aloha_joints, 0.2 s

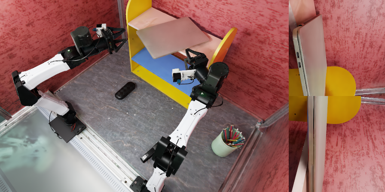R joints 6 107 110 2 -61 -92, 477 -107 451, 40 92 2, -10 2 99, 53. L joints -15 69 75 -4 4 -87, 387 187 459, 94 -33 3, -5 -5 100, 54. Camera -75 -336 1007, 42 36 -84, 65 -76 0
[-0.259, 1.196, 1.312, -0.070, 0.078, -1.518, 0.61, 0.102, 1.870, 1.912, 0.026, -1.061, -1.599, 0.60]

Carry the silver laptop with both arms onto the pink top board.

[-0.261, 1.227, 1.329, -0.115, 0.153, -1.567, 0.61, 0.122, 1.862, 1.903, -0.024, -1.201, -1.569, 0.61]
